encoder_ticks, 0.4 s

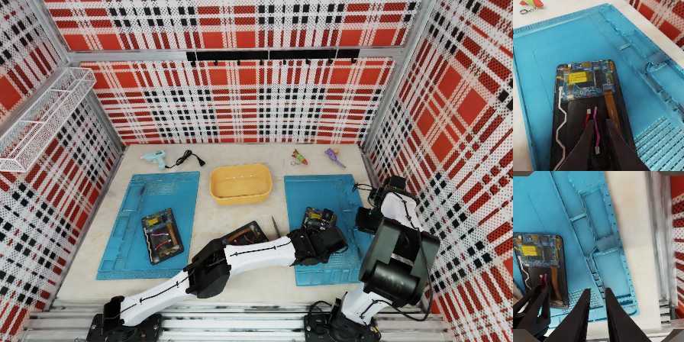R joints -27 91 59 -50 -7 -10, 280 -426 81, 19 3 -98, -29 -95 -8, 19. L joints -73 159 142 -37 -30 -35, 277 -287 31, 63 -33 -71, -46 -89 0, 15. Camera -135 -86 873, 65 2 -76, 1 -100 -2
1737,3079,2725,1481,1971,1932,19,1220,3860,3668,1624,1707,1645,15

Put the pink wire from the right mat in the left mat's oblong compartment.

1737,3079,2725,1481,1971,1932,21,1221,3866,3665,1623,1708,1644,16
